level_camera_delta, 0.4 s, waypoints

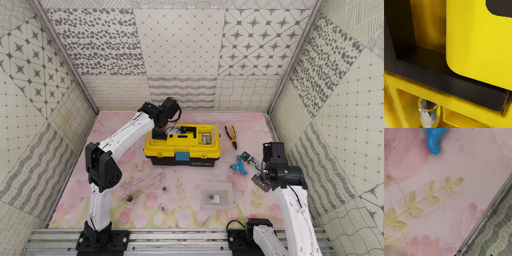R 291 677 327, 20 89 42, 67 -44 60, 54. L -151 687 556, -16 89 42, -3 42 -91, 16. Camera 873, 0 76 65, 100 0 0

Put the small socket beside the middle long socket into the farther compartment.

R500499500500500500499 L501504498499500499484
